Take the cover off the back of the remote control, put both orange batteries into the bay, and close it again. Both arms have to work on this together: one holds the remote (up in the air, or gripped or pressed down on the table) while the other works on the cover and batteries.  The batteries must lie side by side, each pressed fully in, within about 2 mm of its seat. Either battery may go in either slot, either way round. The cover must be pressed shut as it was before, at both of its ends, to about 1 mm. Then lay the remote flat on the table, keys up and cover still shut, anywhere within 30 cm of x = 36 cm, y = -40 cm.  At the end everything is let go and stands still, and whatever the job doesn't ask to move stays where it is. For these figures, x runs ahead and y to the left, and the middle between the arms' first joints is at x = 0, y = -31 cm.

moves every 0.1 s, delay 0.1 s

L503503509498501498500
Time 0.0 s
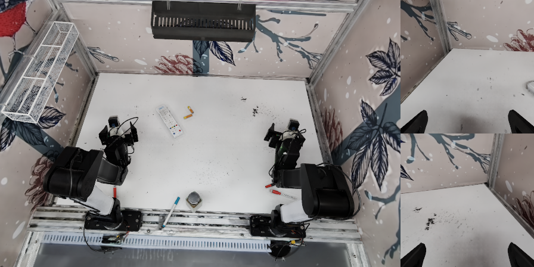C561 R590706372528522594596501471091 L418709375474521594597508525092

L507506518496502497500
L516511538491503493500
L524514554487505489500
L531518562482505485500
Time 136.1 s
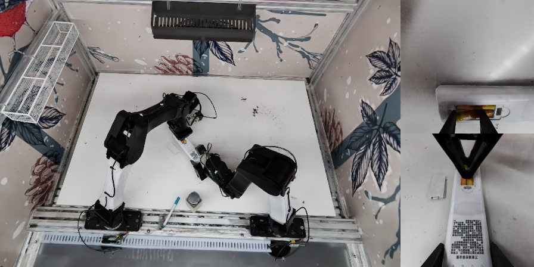C561 R499736350447550568579500562049 L482731372498600502561503421026

R519536485490499485490 L498522482492500504493
R519536485490499485490 L493522489495499505487
R519536485490499485490 L488521497499498507488
R519536485490499485490 L487521498499498507490
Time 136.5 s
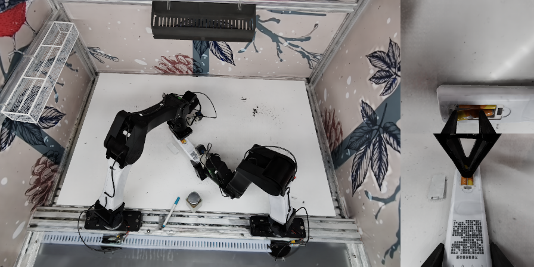C561 R499736350447550568579500562049 L481731373498600503561504421020

R519536485490499485490 L489519496498499507500
R519536485490499485490 L490518495497499507500
R519536485490499485490 L491518494497499507500
R519536485490499485490 L491517494497499506500
R519536485490499485490 L491518494497499506500
R519536485490499485490 L491518494497499506500
R519536485490499485490 L491518494497499506500
R519536485490499485490 L491518494497499506500
R519536485490499485490 L491518493497499506500
R519536485490499485490 L492508494498499506500
R519536485490499485490 L494499495498499505500
R519536485490499485490 L496479496499493502500
R519536485490499485490 L499459497500486499500
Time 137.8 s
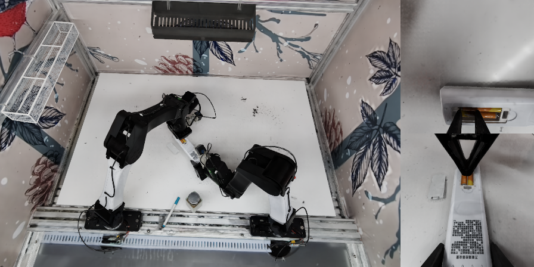C561 R499736350447550568579500562049 L480732373496600504561505421015

R519536485490499485490 L498460493500467497505
R520536485490499485490 L497466490501451494505
R519536485490499485490 L494476484501439493508
R519536485490499485490 L493483482500433493506
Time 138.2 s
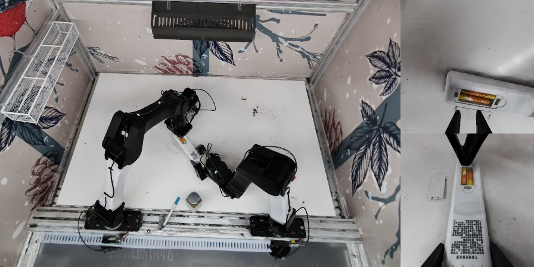C561 R499736350447550568579500562049 L480726371497600502581503442019

R519536485490499485490 L494487483500430493508
R519536485490499485490 L496489486500428493506
R519536485490499485490 L496490487500427493509
R519536485490499485490 L496489488500427493506
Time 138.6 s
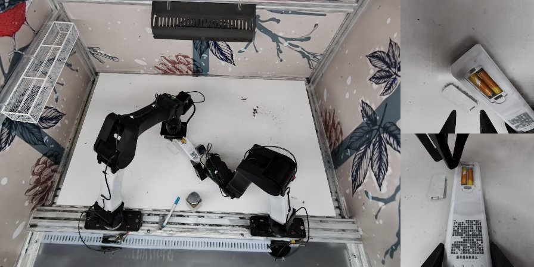C561 R499736350447550568579500562049 L477726365500600498600500503028

R519536485490499485490 L497495491501437493506
R519536485490499485490 L499500494501448494500
R519536485490499485490 L501503499502465495500
R519536485490499485490 L503502502502479496500
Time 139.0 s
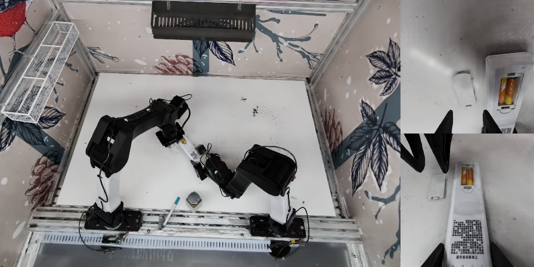C561 R499736350447550568579500562049 L474728361504600497582498557033

R519536485490499485490 L503501504503488497500
R519536485490499485490 L502501503503493498500
R519536485490499485490 L501501501502496499500
R519535485490499485490 L500500500501497499500
